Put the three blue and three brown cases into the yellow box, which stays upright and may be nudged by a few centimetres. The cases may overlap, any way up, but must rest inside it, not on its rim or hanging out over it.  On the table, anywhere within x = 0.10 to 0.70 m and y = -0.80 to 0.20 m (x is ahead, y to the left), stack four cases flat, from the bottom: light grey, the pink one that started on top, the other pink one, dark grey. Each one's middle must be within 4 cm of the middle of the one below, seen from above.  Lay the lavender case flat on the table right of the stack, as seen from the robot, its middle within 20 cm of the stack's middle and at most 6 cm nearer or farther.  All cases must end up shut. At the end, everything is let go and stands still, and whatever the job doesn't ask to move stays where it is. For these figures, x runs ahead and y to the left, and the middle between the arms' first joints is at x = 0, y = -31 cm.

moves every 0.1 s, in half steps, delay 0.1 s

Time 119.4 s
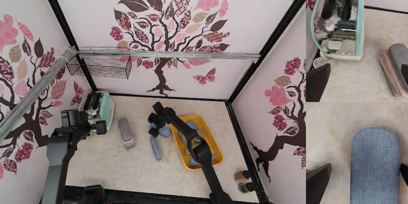C550 R503718368472595515551501586085 L419653339492570571599501510086

R508500497
R508502497
R510500497
R508500497
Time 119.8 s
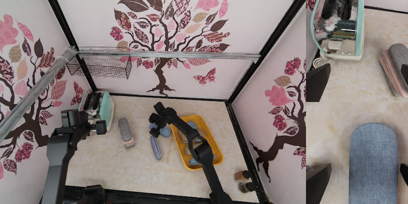C550 R504718368472595515551501586085 L419653339492570571599501510086

R508500497
R508502497
R510502497
R508500497
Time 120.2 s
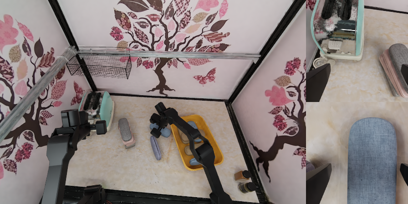C550 R506718367472595515551501586085 L419653339492570571599501510086

R506500498
R504502500
hold
hold
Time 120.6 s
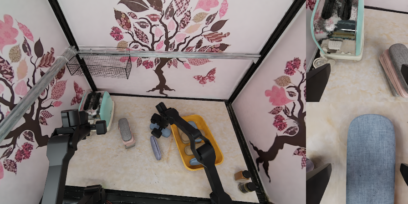C550 R507718367472595515551501586085 L419653339492570571599501510086

hold
R500510500
R502518500
R502520500
R500518498
R500514500
